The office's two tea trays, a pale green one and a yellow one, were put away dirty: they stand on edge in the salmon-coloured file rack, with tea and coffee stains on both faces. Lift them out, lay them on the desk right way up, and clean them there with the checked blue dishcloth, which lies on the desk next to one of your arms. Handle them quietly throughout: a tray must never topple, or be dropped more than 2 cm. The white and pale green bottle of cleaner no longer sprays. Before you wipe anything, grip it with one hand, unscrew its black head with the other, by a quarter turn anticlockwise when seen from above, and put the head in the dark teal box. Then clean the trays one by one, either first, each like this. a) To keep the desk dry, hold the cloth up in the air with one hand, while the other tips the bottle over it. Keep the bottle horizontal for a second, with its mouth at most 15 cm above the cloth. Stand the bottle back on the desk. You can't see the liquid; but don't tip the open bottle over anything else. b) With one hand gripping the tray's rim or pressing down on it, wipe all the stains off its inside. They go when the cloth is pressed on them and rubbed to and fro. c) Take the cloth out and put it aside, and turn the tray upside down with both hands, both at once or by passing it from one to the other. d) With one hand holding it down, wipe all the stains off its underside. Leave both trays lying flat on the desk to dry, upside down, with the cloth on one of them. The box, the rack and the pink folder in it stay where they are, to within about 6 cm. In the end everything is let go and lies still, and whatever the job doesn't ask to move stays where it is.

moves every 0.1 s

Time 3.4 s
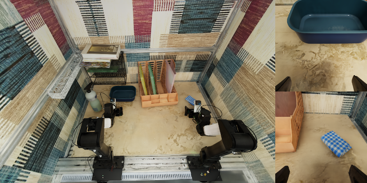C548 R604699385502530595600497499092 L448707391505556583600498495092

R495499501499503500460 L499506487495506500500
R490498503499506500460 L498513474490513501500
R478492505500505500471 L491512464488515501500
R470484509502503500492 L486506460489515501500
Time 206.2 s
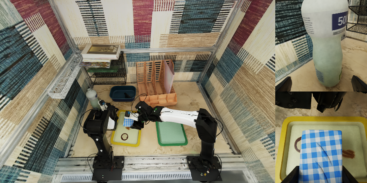C548 R484692347434574508512500599059 L417694384426516565567510573082

L516526480483516486460
L515528478482516485466
L513529476481516485486
L512529475480516485492
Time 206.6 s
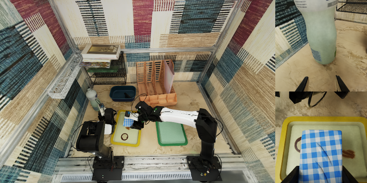C548 R484692347434574508512500599059 L420700377441536572579511560039

L513529474480516485500
L515526475479515485500
L516524475479515485500
L517518478479515485500
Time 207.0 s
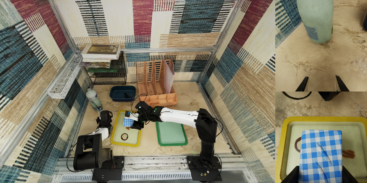C548 R484692347434574508512500599059 L423708369457558569588509547038

L516510482480515486500
L517500488482516486500
L516494491484516487500
L516493491484516487500
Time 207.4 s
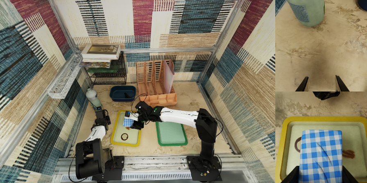C548 R484692347434574508512500599059 L426710364475575561594503534038

L517493490484516488500
L516492489484516488500
L516494488483515488500
L515495487482515488500
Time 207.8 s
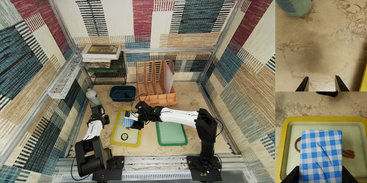C548 R484692347434574508512500599059 L429708362492586550597496522038

L516495486482515487500
L516494486483515487500
L516494485483515487500
L517494484483516487500
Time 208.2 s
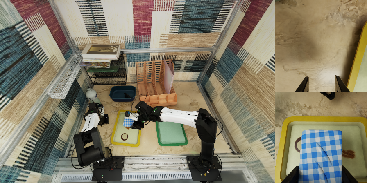C548 R484692347434574508512500599059 L433708359510594534598486511038

L517494483483516487500
L517493483483515487500
L517493483483515487500
L518493483483515486500
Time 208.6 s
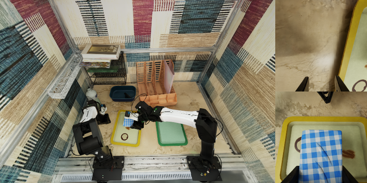C548 R484692347434574508512500599059 L436708356525596515597475501038

L518494482482515486500
L517494482483514486500
L517493482484513488500
L516492484486511489500
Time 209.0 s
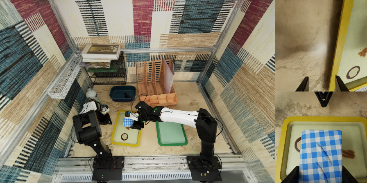C548 R484692347434574508512500599059 L439708353535594498593465495038

L515492485488510490500
L514492487488510490500
L515492487488510490500
L514492488489509491500
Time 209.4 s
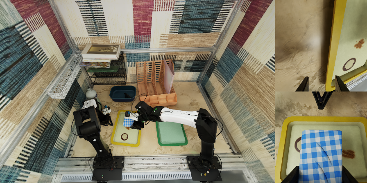C548 R484692347434574508512500599059 L441709351542590485590457492038

L512491490492507493500
L509490491494504495500
L508490493496503497500
L507491495497502497500
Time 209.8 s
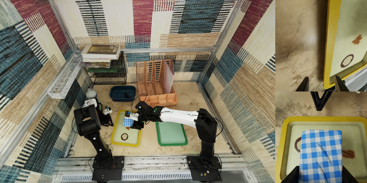C548 R484692347434574508512500599059 L443709349544587480588453491038

L507491496497502497500
L506491496497502497500
L505493496498502498500
L504496496
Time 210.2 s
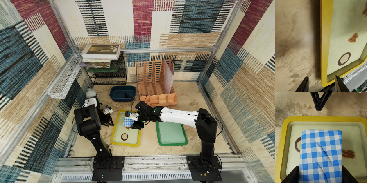C548 R484692347434574508512500599059 L444707349545586478587452490038

L503498497
L501499498
hold
hold
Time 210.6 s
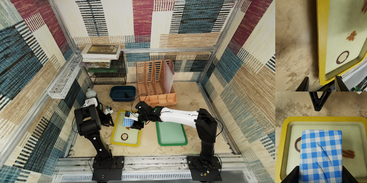C548 R484692347434574508512500599059 L444707348546586477586451490038

hold
R489511498500500501490 L501502512507496499500
R479521496 L502504523514492499500
R478521496 L502505524514492499500
R474522493 L503505521515491499500
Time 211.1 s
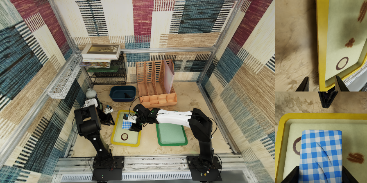C548 R481700345436576505510502599059 L445708352548586485586450489038

R471518494502501503490 L503503519515491500500
R468517496503502504490 L504503517516491500500
R475510498503502504490 L501501516513493501500
R485502500502503503490 L503505514511493501500
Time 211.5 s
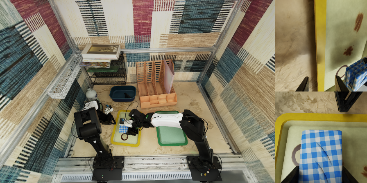C548 R475707343436576505509502600059 L447709354550587495586450489038

R491492504502503504490 L506510512509494501500
R492489505502503504490 L508515508507495500500
R494491504502502503490 L509514508506496501500
R494491503502502503490 L507512510506497501500
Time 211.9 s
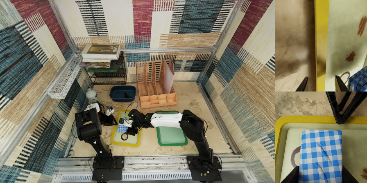C548 R473707343435575506510501599059 L450714354550586499586450491038

R495493502502502502490 L504508510506497501500
R497495501 L502506509505498501500
R498496500 L502507508504498501500
R499497499 L504508506503498501500
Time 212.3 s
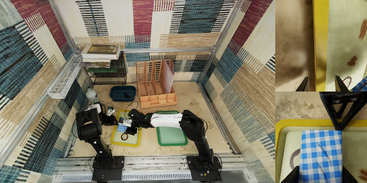C548 R472706344434575508512500599059 L451715355550587502586450490038

R500498499 L505510504503498500500
L504510504502498500500
L502507505502498500500
L501505506502498501500
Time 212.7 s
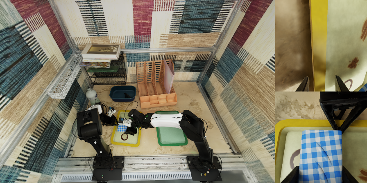C548 R472706344434575508512500599059 L452717355550587502586450490038

L500505504
L500504504
L500504503
L500504503
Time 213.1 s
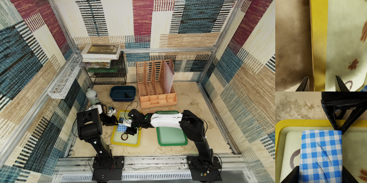C548 R472706344434575508512500599059 L452717356550587503587451490038

L500504502501499500462
L500503502501499500462
L500502501501500500484
L499501501501500500485
